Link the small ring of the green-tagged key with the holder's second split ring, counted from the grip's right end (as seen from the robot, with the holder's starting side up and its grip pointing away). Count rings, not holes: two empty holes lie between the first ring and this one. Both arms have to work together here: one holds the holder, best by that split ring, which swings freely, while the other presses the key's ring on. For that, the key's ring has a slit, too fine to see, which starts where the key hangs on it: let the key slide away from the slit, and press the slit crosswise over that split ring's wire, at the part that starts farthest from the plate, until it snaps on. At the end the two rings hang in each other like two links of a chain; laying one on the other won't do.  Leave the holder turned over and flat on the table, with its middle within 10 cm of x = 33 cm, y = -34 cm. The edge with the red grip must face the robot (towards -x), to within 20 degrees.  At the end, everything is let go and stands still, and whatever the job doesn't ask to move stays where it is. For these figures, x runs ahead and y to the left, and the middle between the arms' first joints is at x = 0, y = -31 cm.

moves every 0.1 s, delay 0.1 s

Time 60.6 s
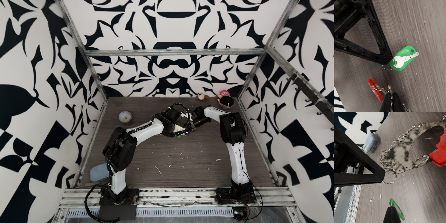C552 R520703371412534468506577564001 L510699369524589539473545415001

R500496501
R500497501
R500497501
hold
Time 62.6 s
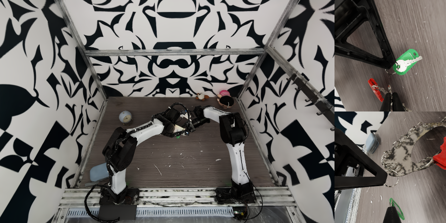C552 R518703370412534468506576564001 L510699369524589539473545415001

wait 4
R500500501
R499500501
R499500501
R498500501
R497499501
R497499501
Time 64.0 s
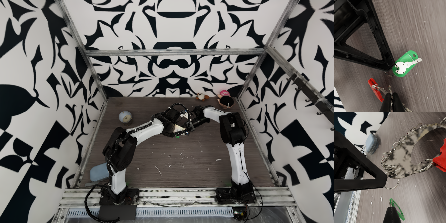C552 R518702370412534468506576564001 L510699369524589539473545415001

R496499502
R497499502
R497499502
R498499502
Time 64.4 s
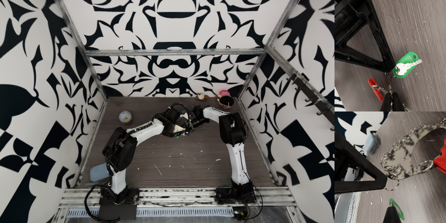C552 R517702370412534468506577564001 L510699369524589539473545415001

R498499502
R499499502
hold
hold
hold
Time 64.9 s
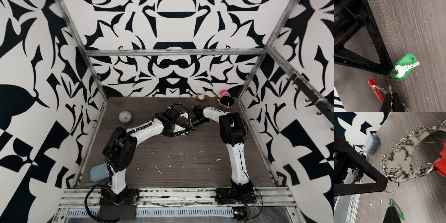C552 R517702371412534468506576565001 L510699369524589539473545415001

hold
R499501500
hold
R498501500
R498501500
R497500501
R497500501
R496500501
R496500501
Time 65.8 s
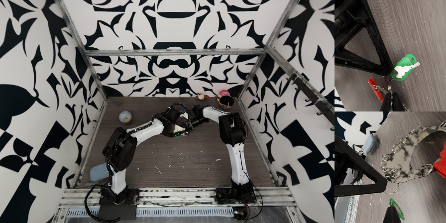C552 R516702371412535468507576565001 L510699369524589539473545415001

R496500501
R496499500
R496499500
R496499501
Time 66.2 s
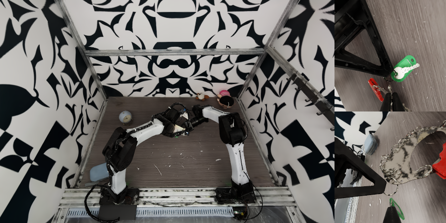C552 R516702371412535468507576565001 L510699369524589539473544415001

R496499500
R496499500
R496499500
R497499500
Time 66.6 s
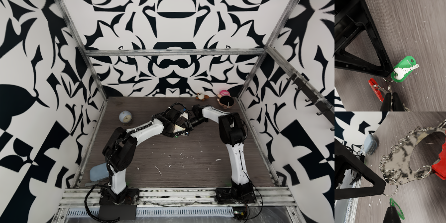C552 R516702371412536468507575565001 L510699369524589539473545415001

R497499500
R497498500
R497498500
R498498499
R498499499
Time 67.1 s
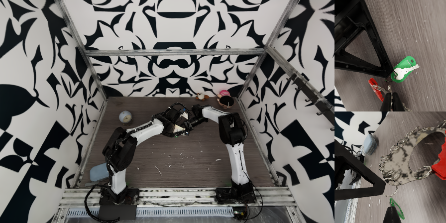C552 R516702372412536469508575565001 L510699369524589539473545415001

R498499499
R498499499
R498499499
R499499499
R499498499
R499498499
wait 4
R500498499
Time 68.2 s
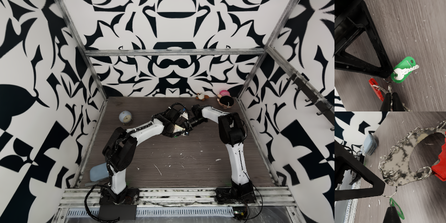C552 R515702372412536468507575565001 L510700369523589539473544415001

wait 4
R501500500
R503501500
R503502500 L500500500500502497499
R504501500 L500499501499504495499
R505502500 L500500501499506492499
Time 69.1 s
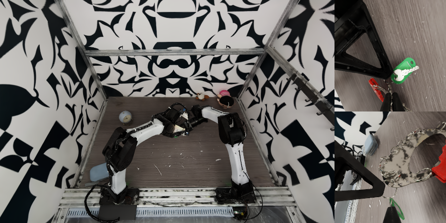C552 R515702371412534468506576565001 L510700368525589538472544414001

R506502500 L499499501498508491499
R506502500 L499498501499509490499
R506501500 L499498501499509490499
R506501500 L499498501499508491499
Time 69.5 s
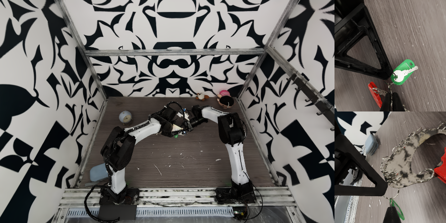C552 R515703371412534468505576565001 L510700369535588532470543415001

R506501500 L499498501499508491499
R505501501 L499498500500507493499
R505502501 L499498500501506494499
R505502501 L499498500501504496499
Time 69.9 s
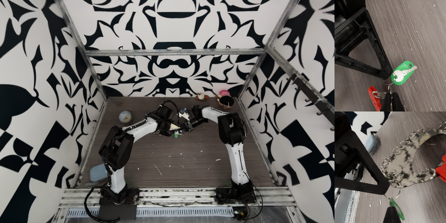C552 R515702371412534468505576565001 L510700369546585527468544416001

R504502501 L498498500
R503502501 L497498500
R502503501 L497499500
R502503501 L497499500
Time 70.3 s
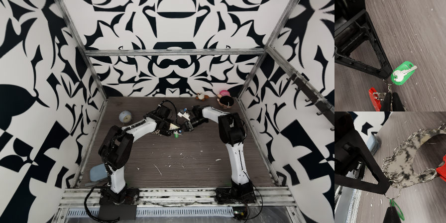C552 R516702371411533468505577564001 L511700369549583525467544417001

R501503501 L497499500
R501503500 L496499500
R501503500 L496499500
R501503500 L496499500
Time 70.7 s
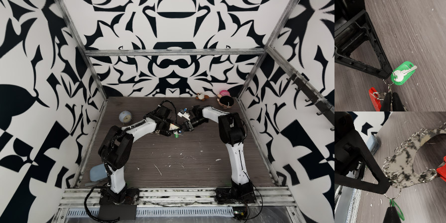C552 R516702371411533468505577564001 L511700369550583526467546417001

R501503500 L496499500
R501503500 L497499500
R501503500 L497500500
R501503500 L497500500
R501503500 L498500500
R501503500 L498500499
R501502500
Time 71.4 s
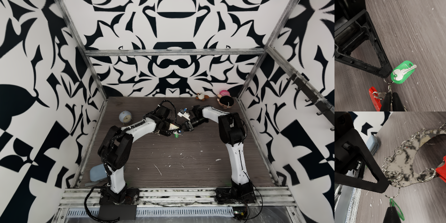C552 R516702371411533468505576565001 L510700369550583526467546417001

R501503500
R501502500
R501502500 L503498500
R501502499 L503498501
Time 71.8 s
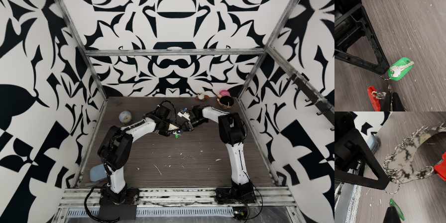C552 R516702371411533468505576565001 L509700369548584526467544417001

R501502499 L503498501
L503498501
L503498501
L503498501
L503498501
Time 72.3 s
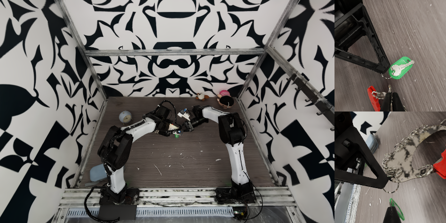C552 R516703371412534468506576565001 L509700369548584526467544417001

L503498501
L503498501
L502498501
R499499500 L502498501
R498499500 L502498501
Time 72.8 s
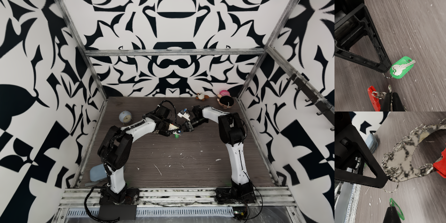C552 R516703371412534468506576565001 L509700369548584526467545417001

R498500500 L502499500
R498500500
R497499499
R497499499
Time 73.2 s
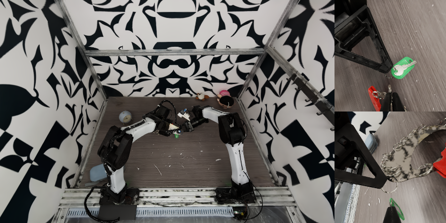C552 R516703371412534468506576565001 L509700369548584527467545417001

R496498499
R496497500
R496496500
R496496500
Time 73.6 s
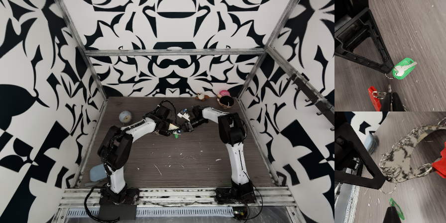C552 R516704371412534468506576564001 L509700369548583526467545417001

R495496500
R495496500
R494496500
R494496500
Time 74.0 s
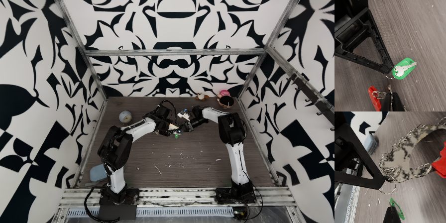C552 R516704371412534468507577564001 L509700369548583526467545417001

R494496500
R494496500
R494496500
R495496500
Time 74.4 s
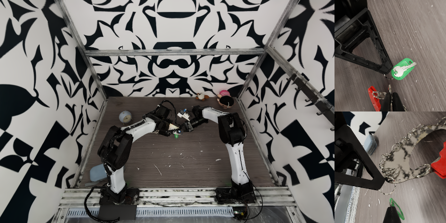C552 R516704371412534468507577564001 L509700369548584526467545417001

R496497500
R497497501 L501499502
R498498502 L501498501
R499499502 L501498501
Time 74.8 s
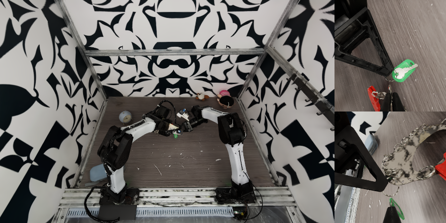C552 R515703371412534468506576564001 L509700369548584526467544417001

L501498501
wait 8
R500500501
R498500502
R497500502
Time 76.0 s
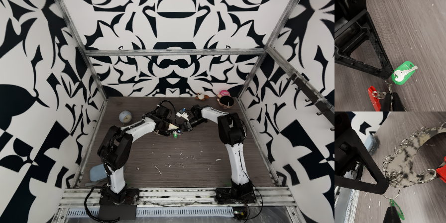C552 R514702371412535468506576565001 L509700369548584526467545417001

R496501502
R496502501
R495502501
R494502501
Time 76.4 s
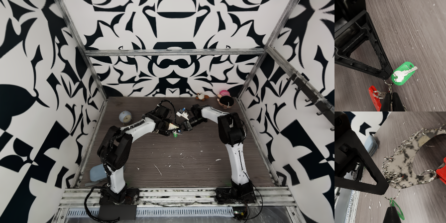C552 R514702372412535468507576565001 L509700369548583527468546417001

R493502502
R492502502
R491502502
R491502501 L500502499
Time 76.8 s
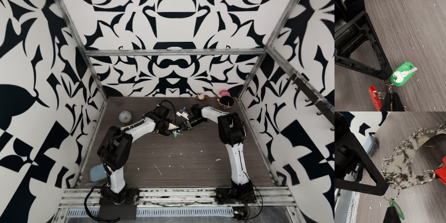C552 R514702372412535469508576564001 L509700370549583527468546417001

R492502501 L500502499
R494503500 L499502499
R495503500 L500502499
R495503500 L500502499
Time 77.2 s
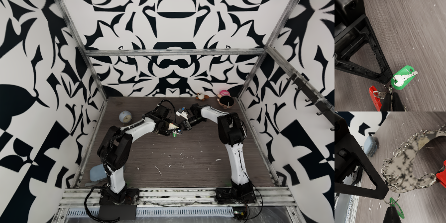C552 R513702372412536469508576565001 L509699370549583527468546417001

R495503500 L500502499
R495503499
R496503500
R498502500
